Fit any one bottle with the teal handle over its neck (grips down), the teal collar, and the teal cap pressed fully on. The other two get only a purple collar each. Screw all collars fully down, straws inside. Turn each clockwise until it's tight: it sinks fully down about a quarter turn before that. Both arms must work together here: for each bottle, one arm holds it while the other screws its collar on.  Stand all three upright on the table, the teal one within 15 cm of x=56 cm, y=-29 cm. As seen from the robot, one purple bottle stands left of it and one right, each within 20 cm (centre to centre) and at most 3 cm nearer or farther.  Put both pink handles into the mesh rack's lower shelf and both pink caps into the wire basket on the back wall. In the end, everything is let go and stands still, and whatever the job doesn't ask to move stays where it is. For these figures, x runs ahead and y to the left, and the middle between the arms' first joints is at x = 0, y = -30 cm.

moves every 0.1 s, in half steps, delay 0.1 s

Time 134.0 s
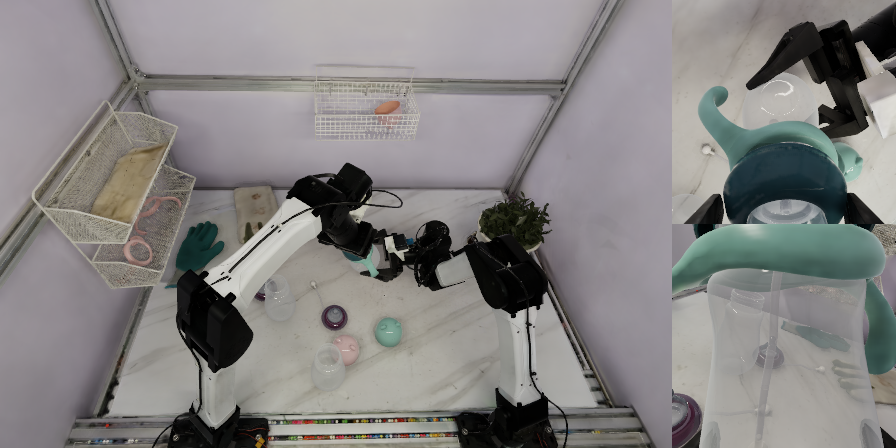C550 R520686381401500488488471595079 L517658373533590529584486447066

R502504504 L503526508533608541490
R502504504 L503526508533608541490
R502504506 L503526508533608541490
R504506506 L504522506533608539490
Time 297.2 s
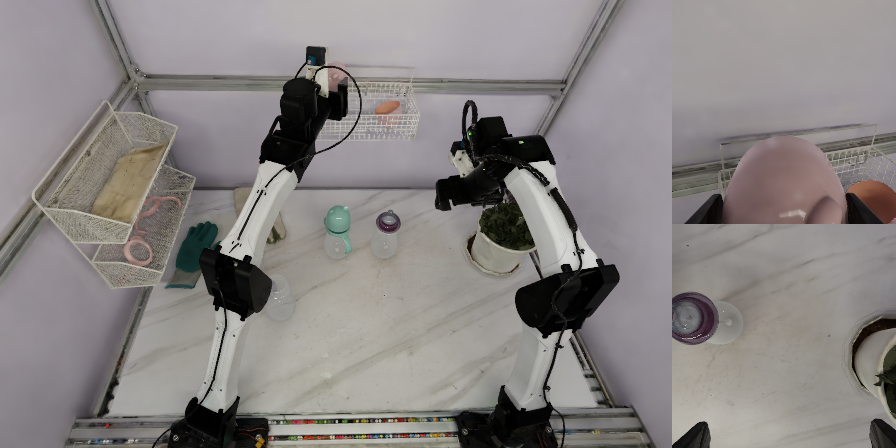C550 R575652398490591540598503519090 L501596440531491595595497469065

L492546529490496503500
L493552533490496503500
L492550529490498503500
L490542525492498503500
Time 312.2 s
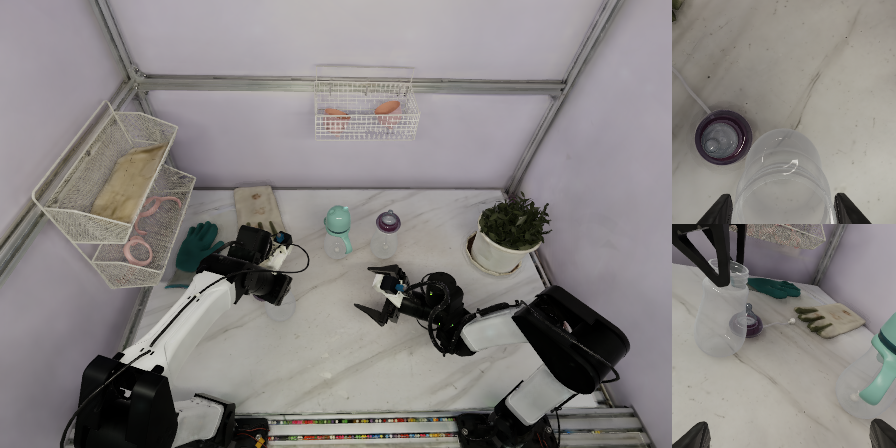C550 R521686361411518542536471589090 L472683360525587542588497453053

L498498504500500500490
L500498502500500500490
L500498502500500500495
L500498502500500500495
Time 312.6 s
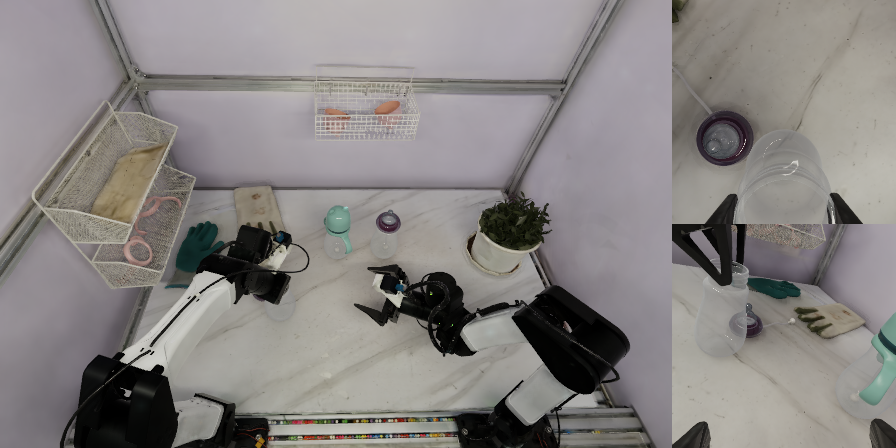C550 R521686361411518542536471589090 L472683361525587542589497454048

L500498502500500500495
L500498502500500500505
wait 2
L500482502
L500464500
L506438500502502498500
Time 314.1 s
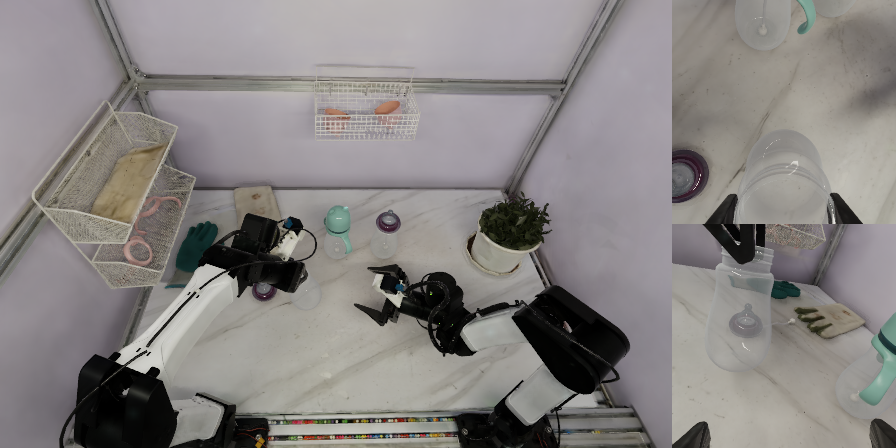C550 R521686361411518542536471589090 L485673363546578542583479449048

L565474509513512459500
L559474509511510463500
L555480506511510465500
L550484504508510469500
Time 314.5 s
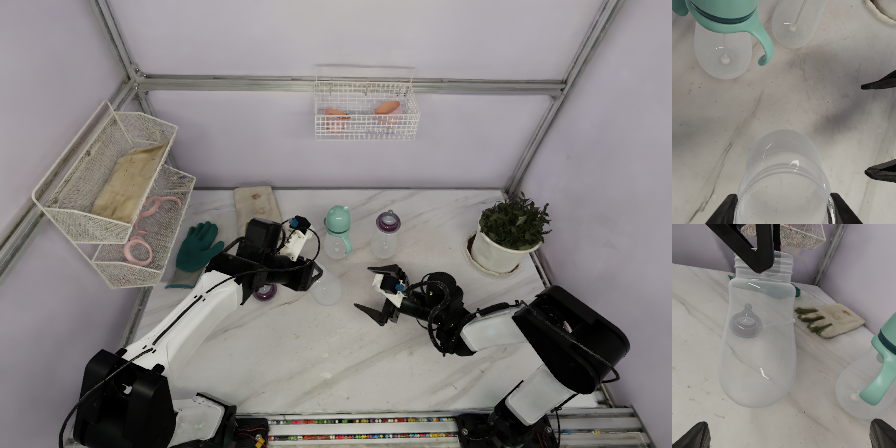C550 R521686361411518542536471589090 L493672364560567544577467445048

L538486503506510477500
L534484503506508479500
L530486500507508481500
L530490496507508481500
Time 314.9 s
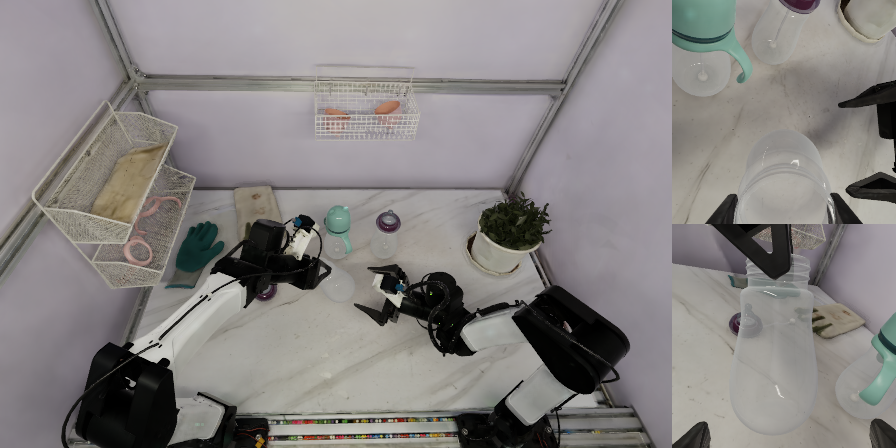C550 R521686361411518542536471589090 L498671366567560543572461443048

L530492496507510481500
L532492497507510481500
L526490498505508484500
L520488496505506488500
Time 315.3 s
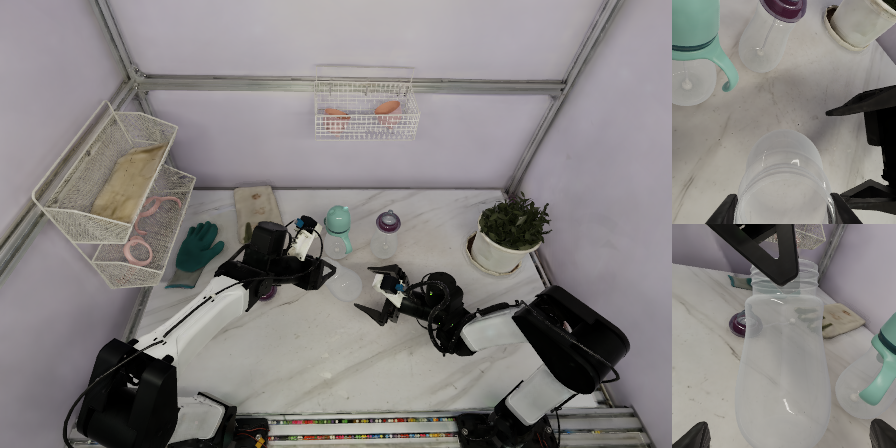C550 R521686361411518542536471589090 L501671366571555543569457441048

L514488495505506492500
L511492493504506494500
L509494491504506494500
L509496491504506496500
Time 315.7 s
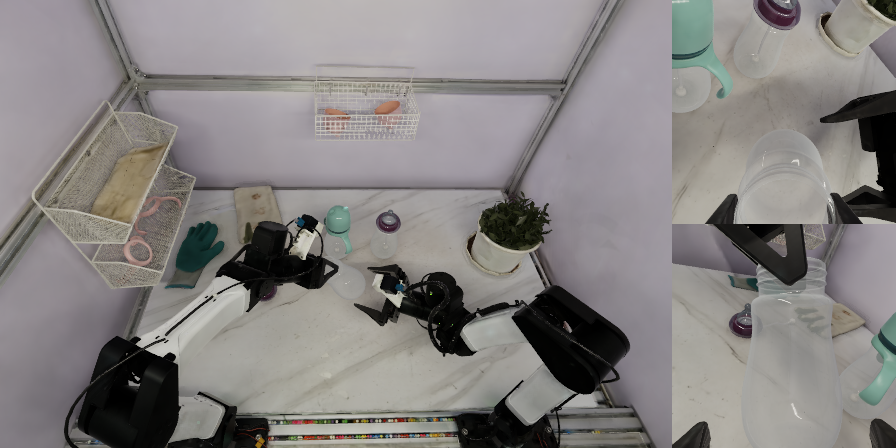C550 R521686361411518542536471589090 L502670366573553543567456441048

L507496491504504496500
L506492496
L502490498
L500490500
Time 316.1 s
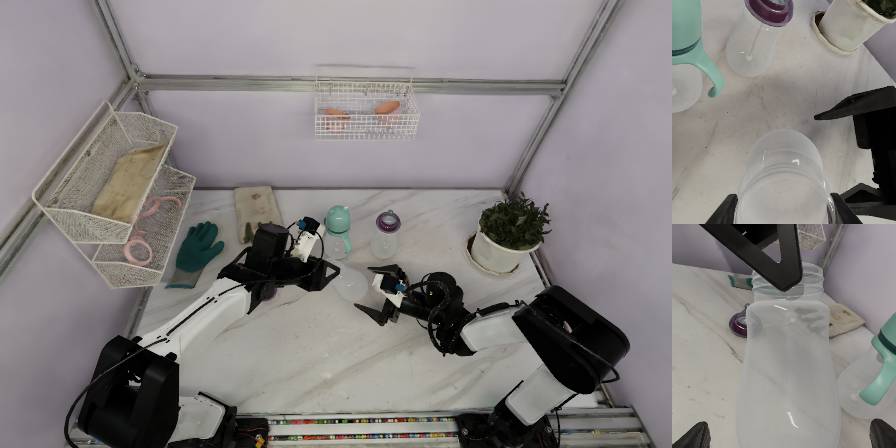C550 R521686361411518542536471589090 L503671365575552542565455439048

L498492500
L498494500
hold
hold
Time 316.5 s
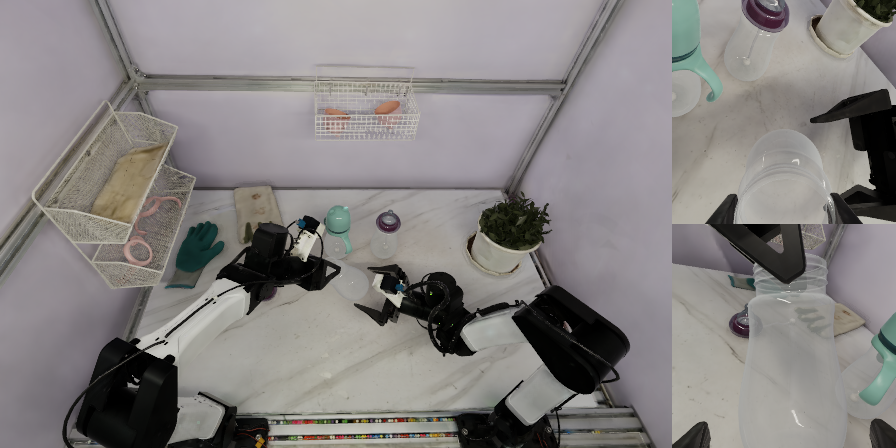C550 R521686361411518542536471589090 L503670365575551542565455439048

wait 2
L505494492
L513486485
L522480476500498502500
L524480478
L517486485498496504500
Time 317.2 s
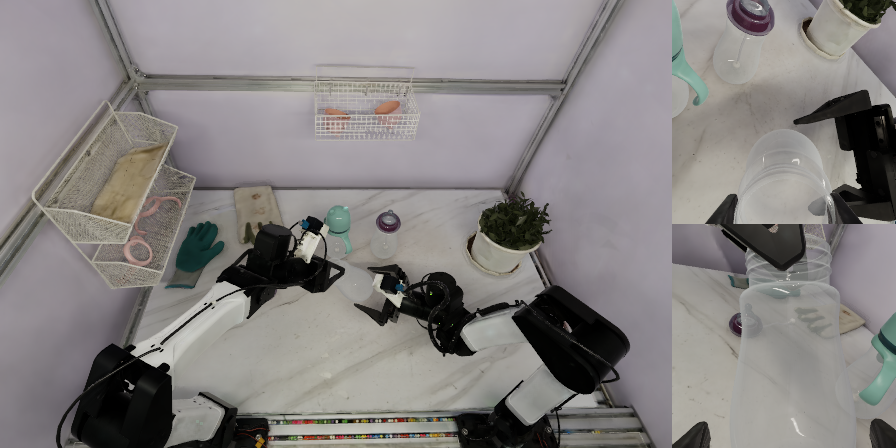C550 R521686361411518542536471589090 L506667362576549542563455437048

L511488491498494504500
L510486497498492504500
L512482497500494504500
L512480499500494504500
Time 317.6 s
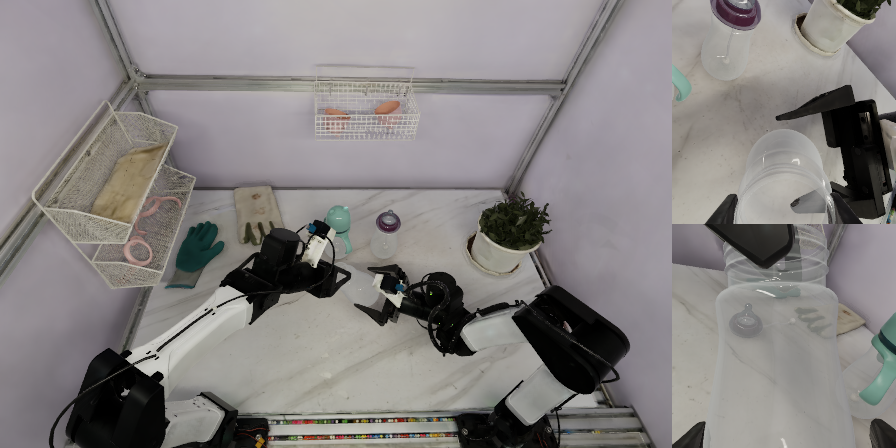C550 R521686361411518542536471589090 L509666359576550541564456437048

L506482502
L506482502
L506482500
L508480499
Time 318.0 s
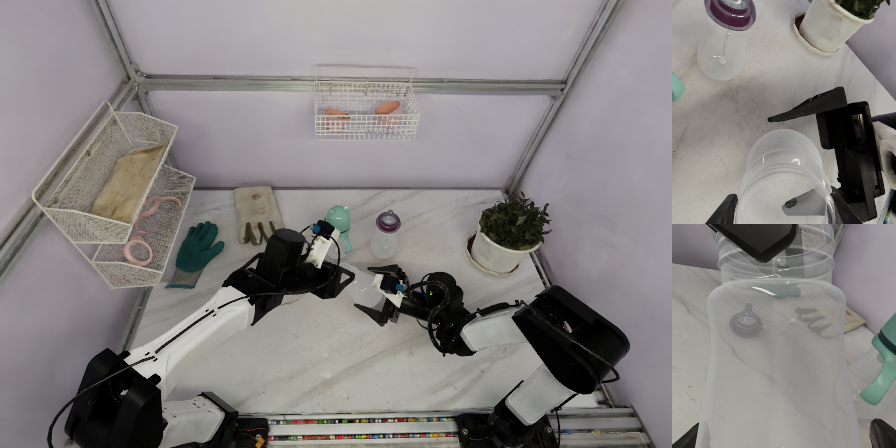C550 R521686361411518542536471589090 L511665358575551542565456438048

L504482502
L500484504
R500500500500500500460 L498488506
R500500500500500500460 L498488506
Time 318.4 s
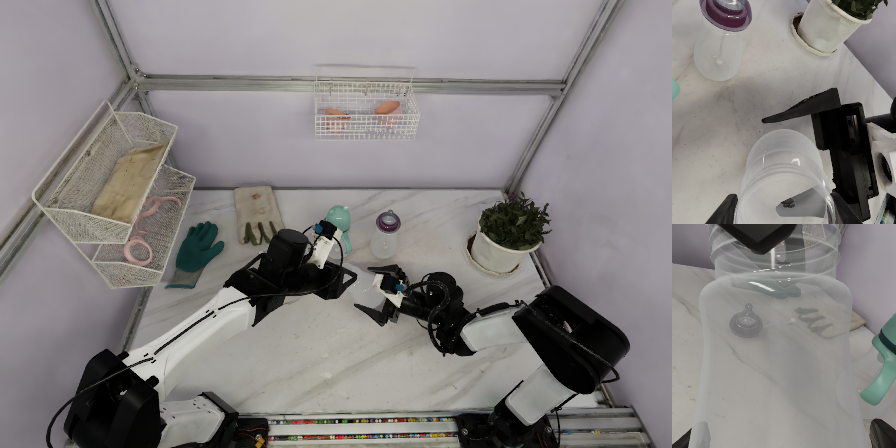C550 R521686361411518542535471589084 L512664358575551542565456438048

R502500502500502500460 L498492502
R502500500500500500460 L498492502
R502500502500500500460 L498492502
L498494502
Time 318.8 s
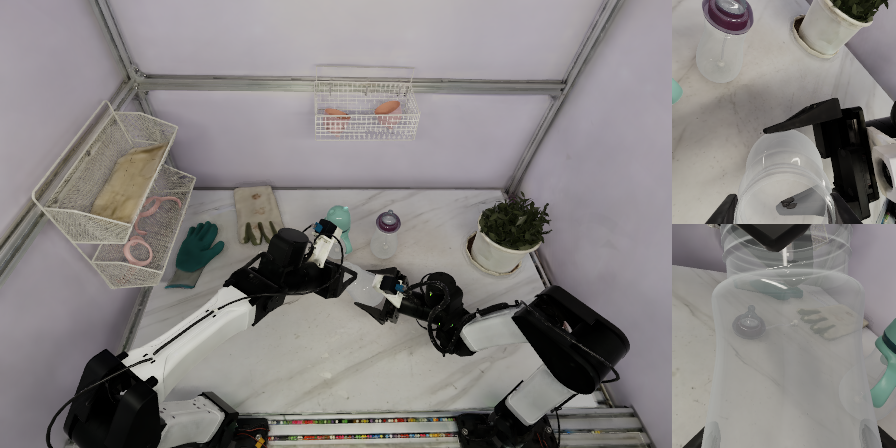C550 R521686360411518541535472589078 L512664358575551542565456438048

L500494502
R502504500 L500496502
R502504500
R502504500
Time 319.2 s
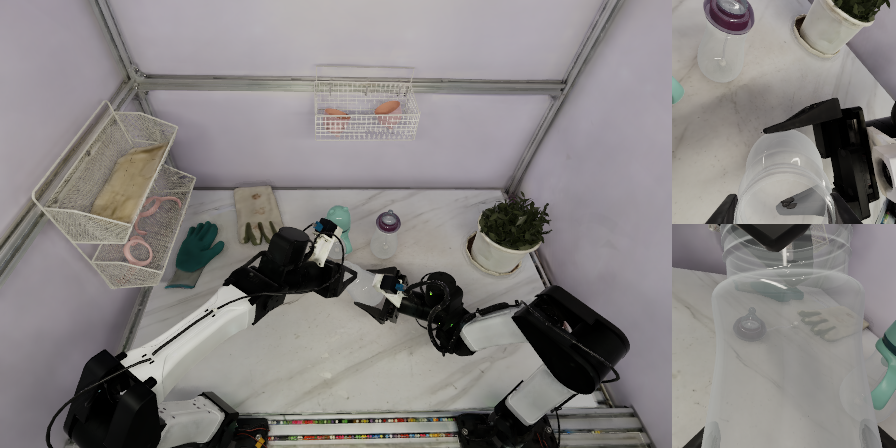C550 R520686360410518541535472589078 L512663358574552543566457438048

R502504500
R502504500
R502504500
R502504500
R502504500
R502504500
R502504500
R502504500
R502504500
R502504500
R502504500
R502504500
R502504500
R502504500
R502504500
R502504500
R502504500
R502504500
hold
R502504500
R502504500 L500498502500500498522
L500498502500500498522
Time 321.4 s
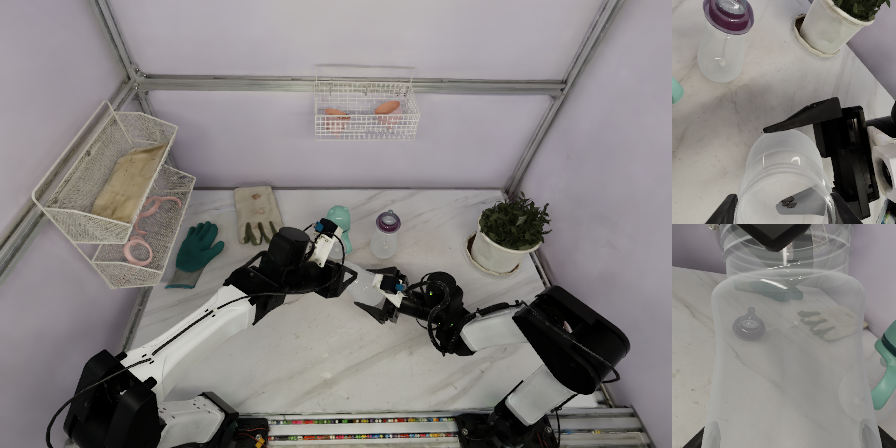C550 R521686360411518541535471589078 L512663358574552543566457439052

R498498498 L500500500500502500514
R490480497501496510490 L500512494
R488476497501496510490 L498516494
R490476497503496510490 L498514494
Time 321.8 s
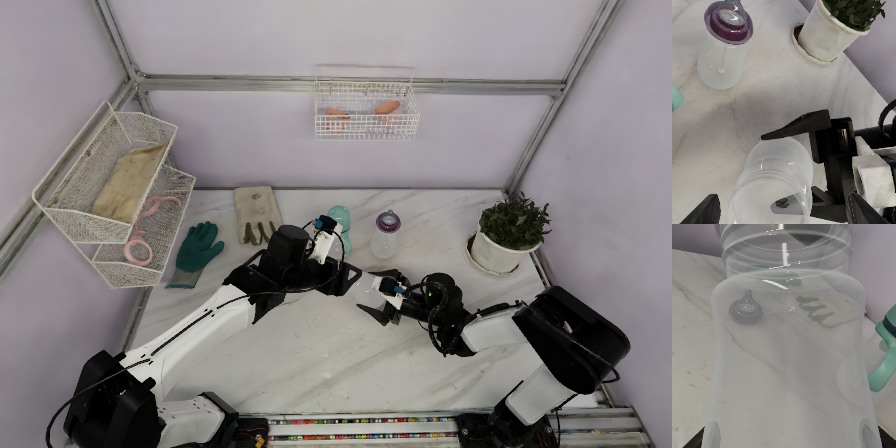C550 R522689361413523543536470588078 L512661359575550544566456439069

R490478497503496510490 L498514494
R492480499503496508490 L498514494
R494486498502498506490 L498514494
R496492500 L498514496
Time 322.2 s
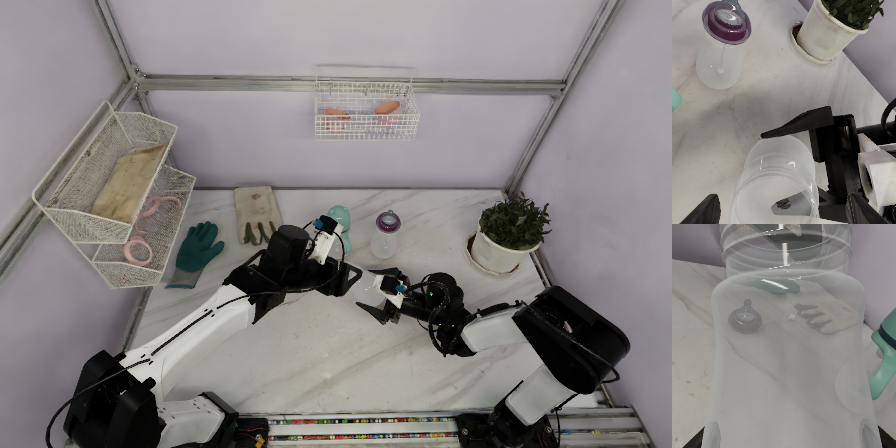C550 R522687361412519543536471589078 L512661358575550543565456438069

R496496500 L498514496
L498512498
L498510498
L498510498
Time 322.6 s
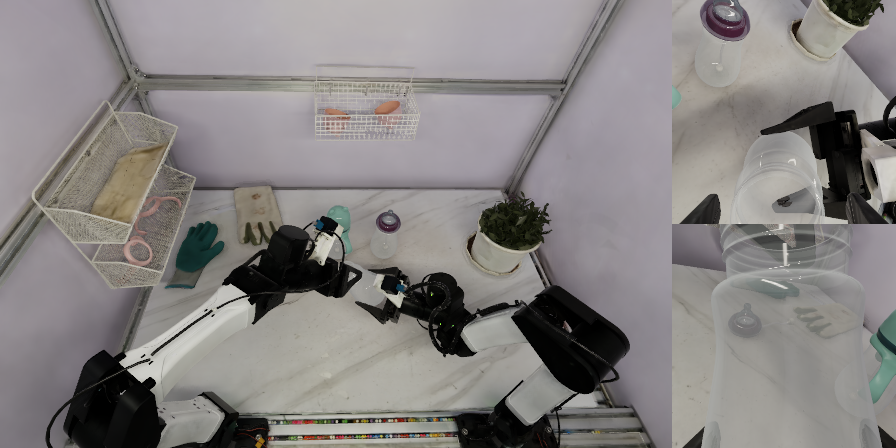C550 R521686361411518542536471588078 L512662358575551543565457438069

L498510500
L498508500
hold
hold
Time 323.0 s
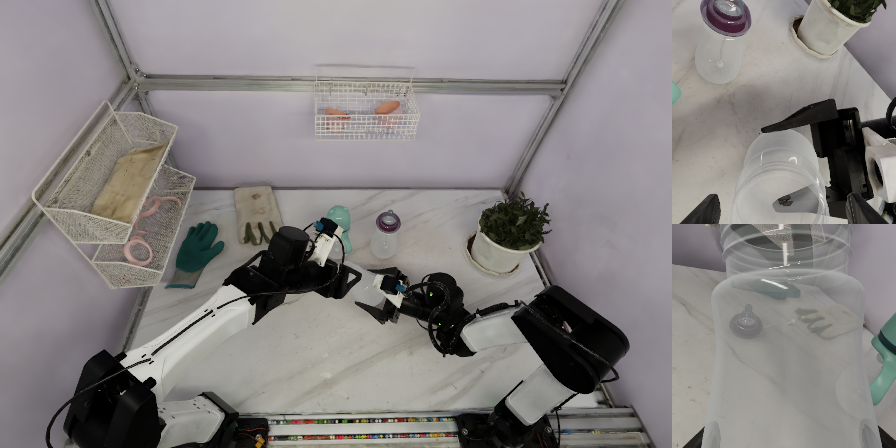C550 R521686361411518542536471589078 L512663358575552542565456438069

hold
L483490491
L468478482
L448472474498496502500
L435466469496496504500
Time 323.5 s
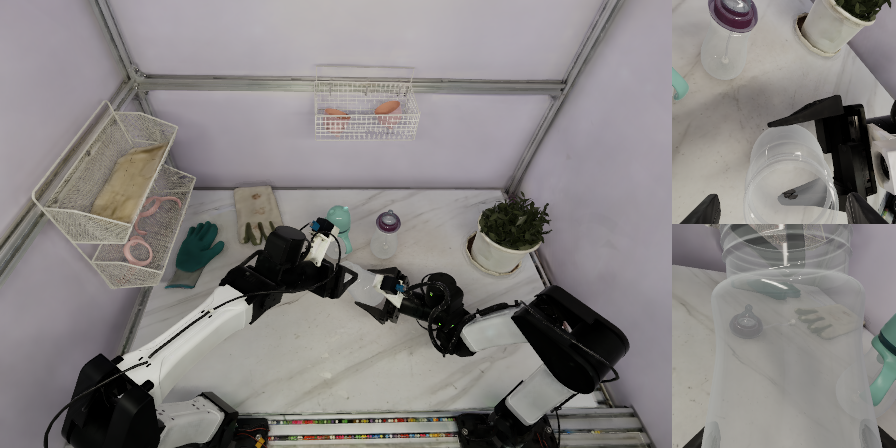C550 R521686361411518542536471589078 L509662357574552543566456439069

L434494483487490511516
L436522499476486520516
L441538511470482524509
L437546517468480527500
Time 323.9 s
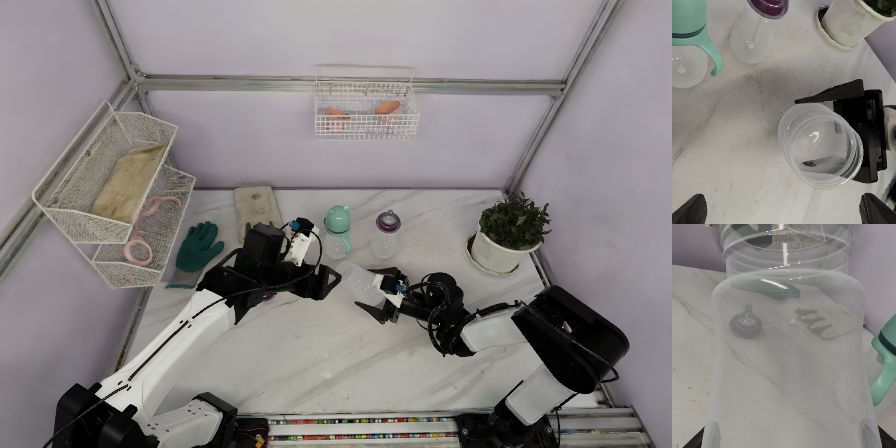C550 R521686361411518542536471589078 L498663356568560543573456447085

L433550521468478529500
L432550524468476531500
L432548526468474531500
L432548526468474531500
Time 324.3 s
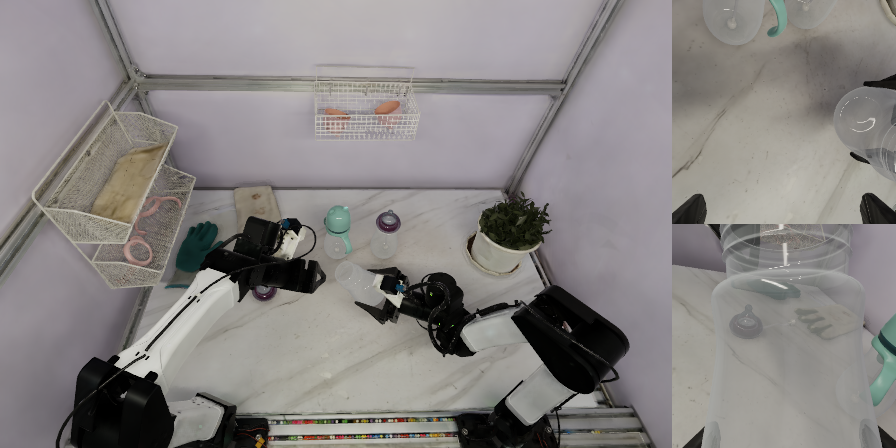C550 R521686361411518542536471589078 L489672360554575537584458465085

L428548528469474533500
L428550530469474533500
L426548528469474533500
L426548526467474533500
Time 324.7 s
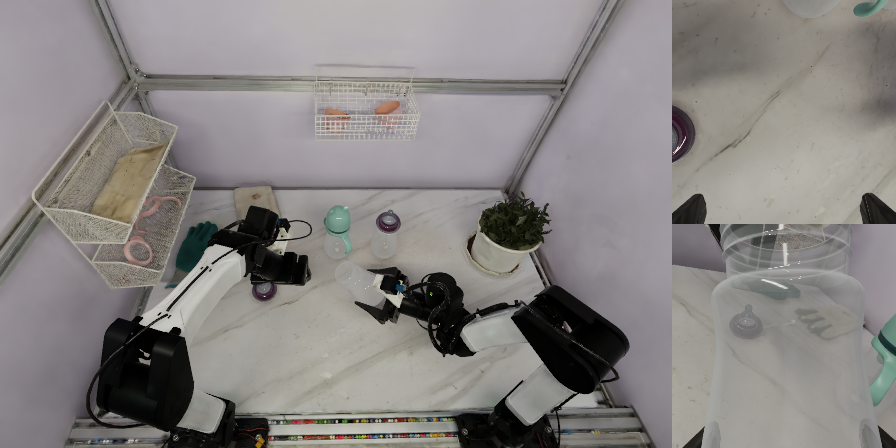C550 R521686361411518542536471589078 L479681366538588529592466483085

L426546524467474533500
L430544522467474533500
L447528510476480526500
L452522506478482524500
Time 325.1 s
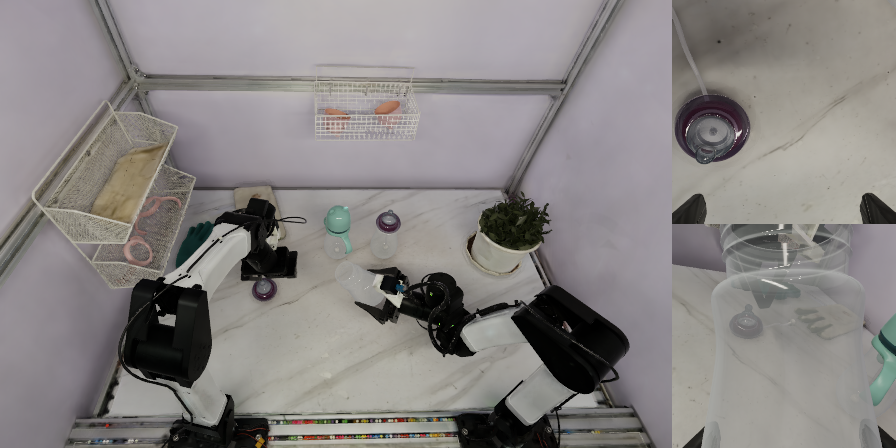C550 R521686361411518542536471589078 L469690371522596517598478498085

L456518504480482522500
L458518507482482520500
L460520505481484518500
L472510498485488515500
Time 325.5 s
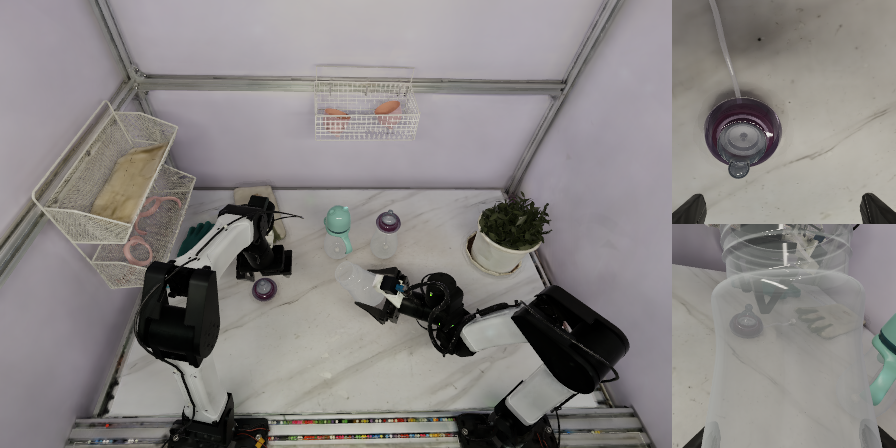C550 R521686361411518542536471589078 L464695373514599509599486506085

L476504500489490513500
L478502498489490513500
L476504500489490513500
L476508500489490513500
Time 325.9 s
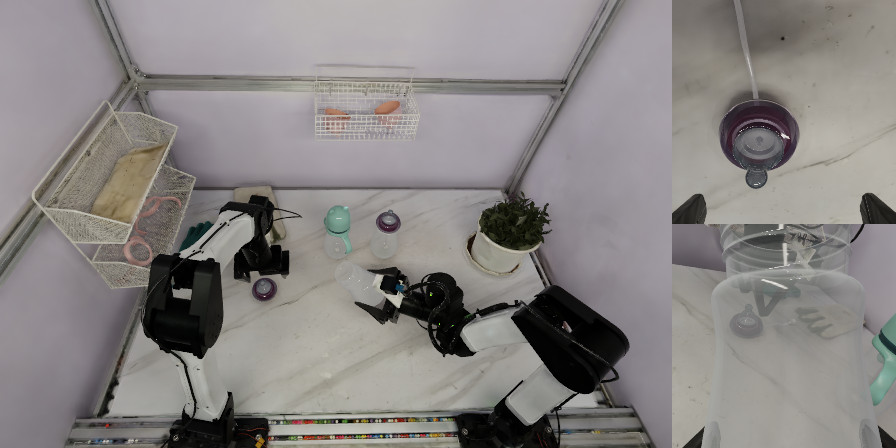C550 R521686361411518542536471589078 L462697374510599505599490510085

L476508498489490513500
L476508498489490513500
L482502497491492511500
L486498497493494509500
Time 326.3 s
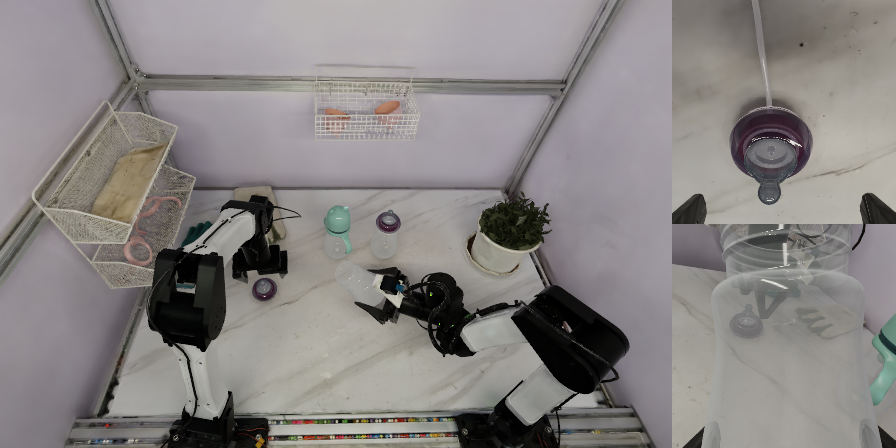C550 R521686361411518542536471589078 L460699375506600502599493513085

L488494495494494506500
L490494495494496506500
L490494495494496506500
L492494495494496506500
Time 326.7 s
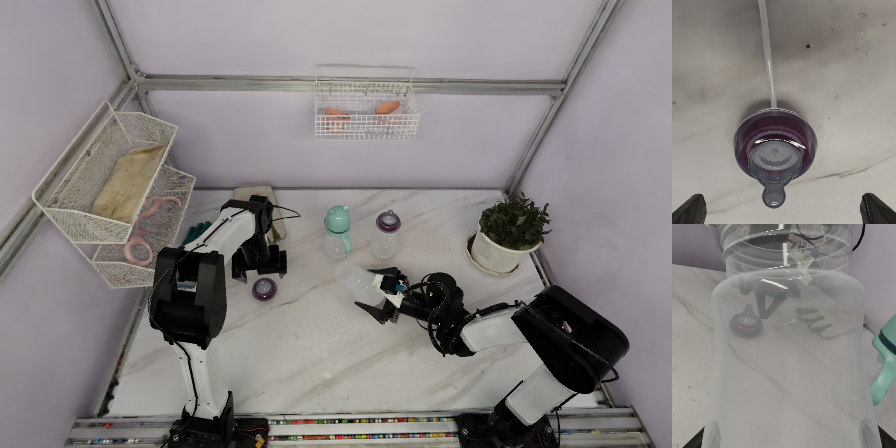C550 R521686361411518542536471589078 L459699375506600501599494513085

L492496497496496506500
L494498494
L498500496
hold
